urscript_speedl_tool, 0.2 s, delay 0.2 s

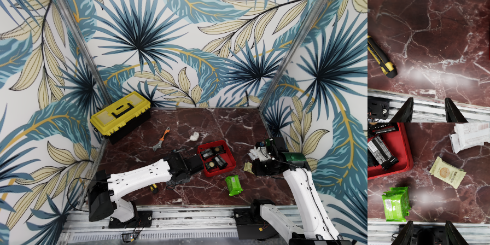R 371 720 287, -1 97 25, 100 -1 7, 41. L -19 748 258, -5 97 24, 99 1 16, 39. Camera 895, 2 78 62, 100 -2 0

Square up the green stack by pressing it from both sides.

halt
